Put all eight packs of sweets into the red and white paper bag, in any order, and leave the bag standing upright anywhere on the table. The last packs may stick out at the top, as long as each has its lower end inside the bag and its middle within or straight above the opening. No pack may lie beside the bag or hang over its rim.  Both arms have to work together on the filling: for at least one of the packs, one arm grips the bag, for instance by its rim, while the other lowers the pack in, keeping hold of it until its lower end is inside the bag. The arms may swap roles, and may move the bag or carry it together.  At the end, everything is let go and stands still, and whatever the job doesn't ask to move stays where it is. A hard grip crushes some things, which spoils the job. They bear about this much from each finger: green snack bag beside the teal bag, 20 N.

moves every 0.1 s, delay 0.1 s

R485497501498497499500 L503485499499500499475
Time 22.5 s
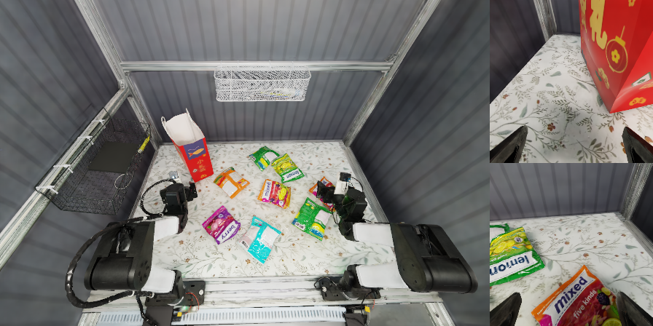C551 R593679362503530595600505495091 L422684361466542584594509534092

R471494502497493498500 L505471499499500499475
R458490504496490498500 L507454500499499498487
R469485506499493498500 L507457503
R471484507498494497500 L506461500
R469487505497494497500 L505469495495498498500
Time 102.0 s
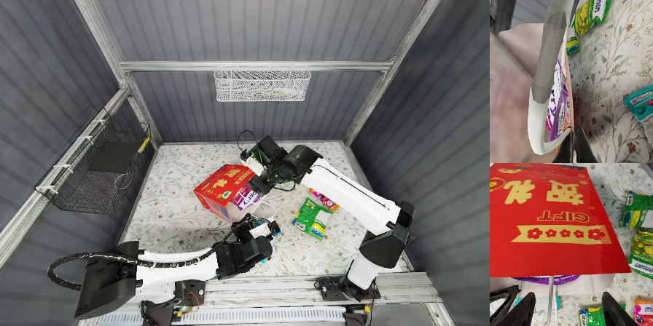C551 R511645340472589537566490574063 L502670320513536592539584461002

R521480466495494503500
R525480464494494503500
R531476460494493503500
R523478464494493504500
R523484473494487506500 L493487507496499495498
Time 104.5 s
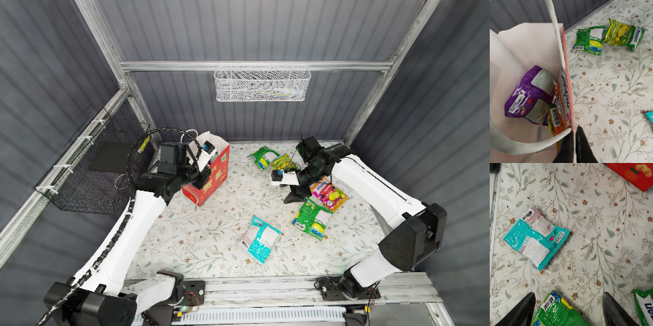C551 R534659334448585494492502600063 L463641354537565566580515442002

R476517470492476515500 L502499505492512487498
R474520467492474515500 L512500495496513492498
R472524464492471516500 L516500491498512495498
R472525462491469516500 L516500490498511494498
R476512467492477515500 L516501490498511494498
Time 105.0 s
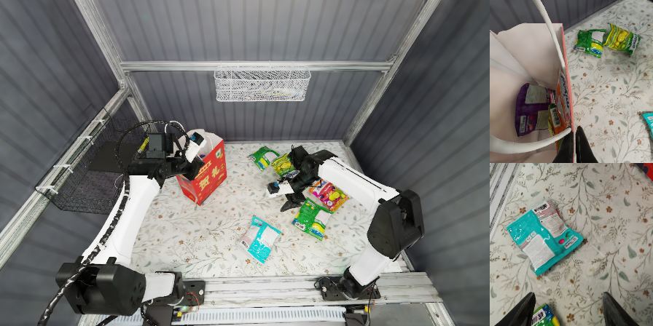C551 R530671331447582478466503594063 L458640359542566562580505441002

R478508468492479515500 L516501491498511494498
R479505467491481515500 L516500491498510494498
R479507467490481514500 L515500491497509493498
R482503469489486512500 L514500492497507493498
R484498471490488511500 L512500493497506493498
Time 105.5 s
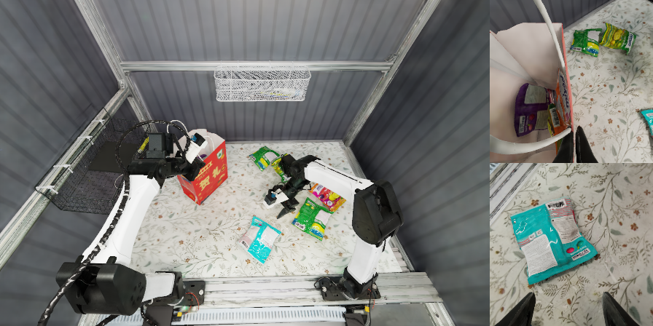C551 R526681327450579465444501583063 L459640358545566560577505437002

R484494472490490511500 L510499495498504495498
R484495471489490511500 L507499496499503496498
R484495472489491510500 L504498498
R485493473489492510500 L501498500
R485491473489493509500 L500498501
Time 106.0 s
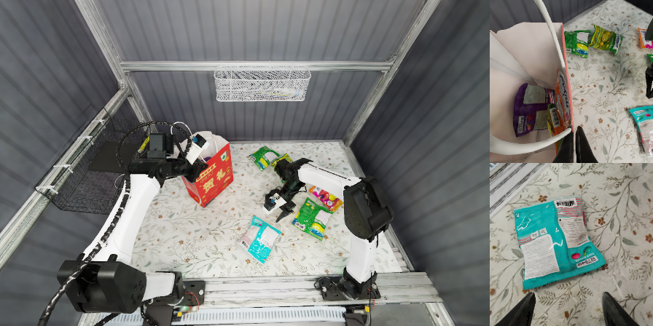C551 R524686325452578459435500576063 L462640356551565556574499433002

R484491474489493509500 L500498501
R485490474488494509500 L500498501
R486487476488496509500 L500498501
R487484477488498508500 L500498501
R488482477488499508500 L500498501
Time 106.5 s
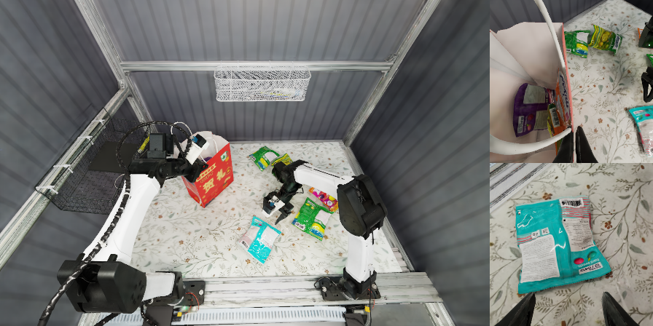C551 R523689324454577456430499571063 L462640356551565556574499433002

R488482477488499507500 L500498501
R488483477488499507500 L500498501
R489484479489500506500
R492486484491501506500
R494489490493501505500 L500498501
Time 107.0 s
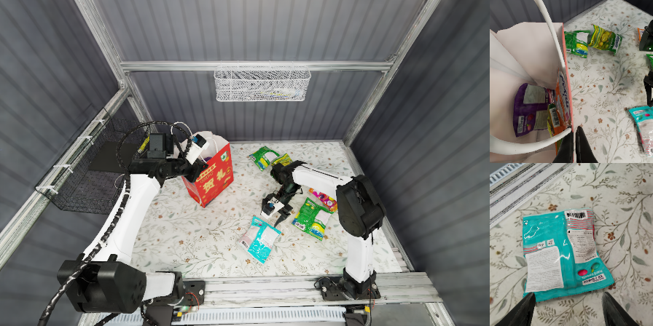C551 R522688321453574452428500570063 L462640356552565556574499433002

R496491494495501504500 L500498501
R497494497498501503500
R498497500
hold
hold
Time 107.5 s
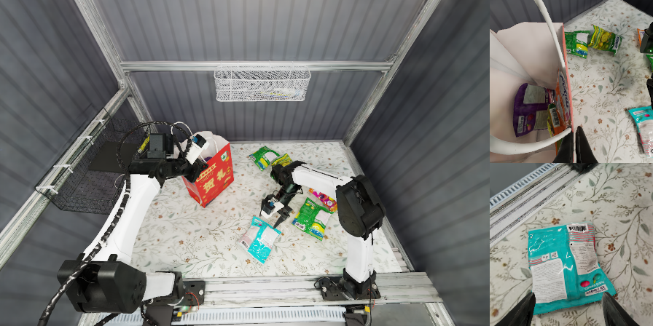C551 R520685318449568447429502570063 L462640356552565556574498433002

hold
hold
hold
hold
hold
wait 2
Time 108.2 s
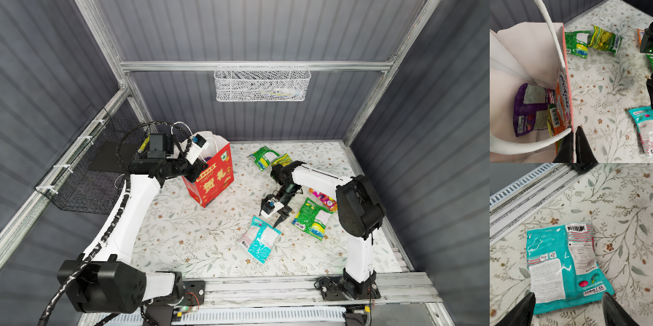C551 R520685319449568448429501571063 L462640356552565556574498433002

hold
hold
hold
hold
hold
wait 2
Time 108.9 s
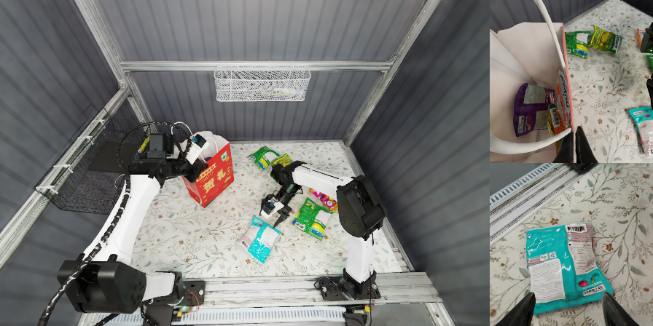C551 R520685319449568448429500571063 L462640356552565556574498433002

hold
R497511493
R493521486
R492520487
R489519490
R488517496
R489518495
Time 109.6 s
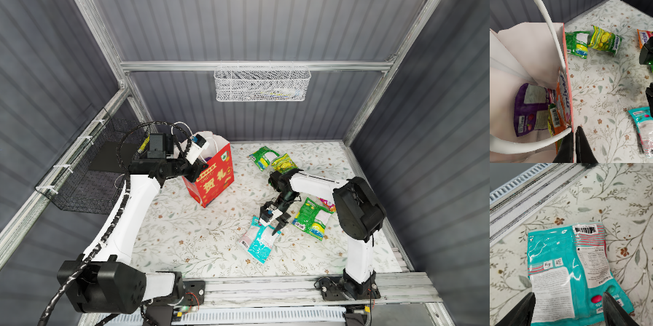C551 R519691313451569447429503570063 L462640356552565556574498433002

R490512497
R491511499
R493511500
R495513499
R496514497
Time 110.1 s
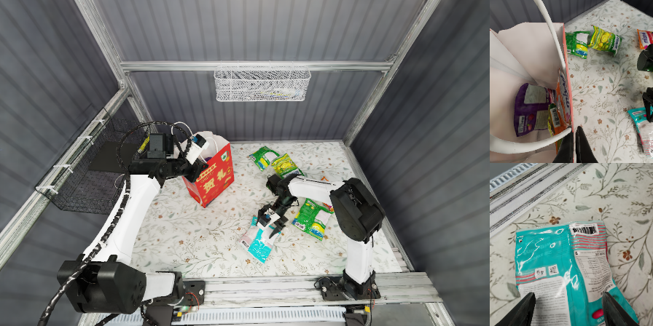C551 R517695312449569449429499570063 L462640356552565556574498433002

R497515496
R499516496498500498500
R499517497497500497500
R499517498497500498500
R499516497497500498500
